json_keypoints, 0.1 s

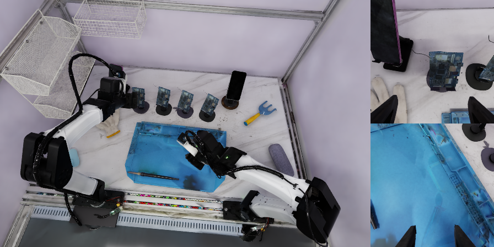R 197 -56 111, 43 47 -77, 85 -49 17, 45. L 417 249 156, 73 -6 -68, -6 -100 1, 80. Camera -127 -37 889, 50 2 -86, 8 -100 3
{"right": {"points": [145.8, -112.9, 203.7, 169.1, -40.0, 105.7, 224.8, -72.0, 116.8]}, "left": {"points": [329.1, 255.5, 237.2, 413.9, 198.7, 156.7, 420.4, 298.7, 155.3]}}

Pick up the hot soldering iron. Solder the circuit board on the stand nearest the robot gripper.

{"right": {"points": [125.6, -59.3, 210.8, 119.0, 6.6, 105.6, 181.1, -10.4, 110.9]}, "left": {"points": [330.9, 254.1, 240.1, 415.5, 198.1, 159.0, 421.1, 297.2, 157.2]}}
